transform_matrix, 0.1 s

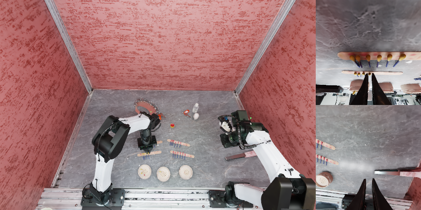R 240 -305 133, 24 3 -97, 18 -98 1, 13. L 233 102 20, -31 -6 -95, 21 -98 -1, 7. Camera -124 56 882, 63 -1 -77, 1 -100 1
right matrix: 0.953 0.182 0.241 0.240 0.180 -0.983 0.030 -0.305 0.242 0.015 -0.970 0.133; gripper: 0.013
left matrix: 0.928 0.207 -0.309 0.233 0.199 -0.978 -0.058 0.102 -0.314 -0.007 -0.949 0.020; gripper: 0.007

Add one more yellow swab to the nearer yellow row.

right matrix: 0.894 0.347 0.283 0.228 0.337 -0.938 0.084 -0.265 0.295 0.020 -0.955 0.131; gripper: 0.014
left matrix: 0.940 0.203 -0.275 0.239 0.189 -0.979 -0.077 0.098 -0.285 0.021 -0.958 0.041
